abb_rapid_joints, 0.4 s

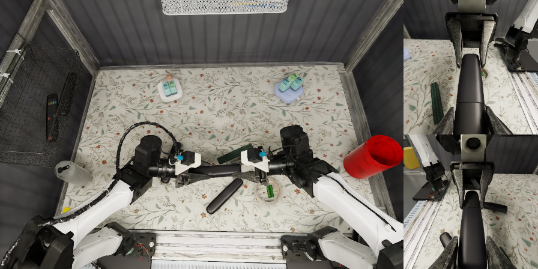R joints 22 72 37 -6 -63 -39, 207 -56 183, -3 96 -29, 100 3 0, 32. L joints -29 73 31 13 56 25, 205 33 170, 3 -96 -28, -100 -3 0, 34. Camera -1 -3 868, 42 7 -90, 2 -100 -6
T_ROB_R: MoveAbsJ [21.6,71.7,37.2,-6.5,-62.6,-38.8], vmax, fine, tool0;
T_ROB_R: g_MoveTo 31.9;
T_ROB_L: MoveAbsJ [-28.5,72.8,30.8,13.2,55.9,24.9], vmax, fine, tool0;
T_ROB_L: g_MoveTo 33.6;

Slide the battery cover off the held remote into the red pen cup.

T_ROB_R: MoveAbsJ [18.8,70.5,37.2,-11.3,-64.6,-42.7], vmax, fine, tool0;
T_ROB_R: g_MoveTo 0.0;
T_ROB_L: MoveAbsJ [-26.1,71.6,29.7,10.7,58.2,27.2], vmax, fine, tool0;
T_ROB_L: g_MoveTo 0.0;
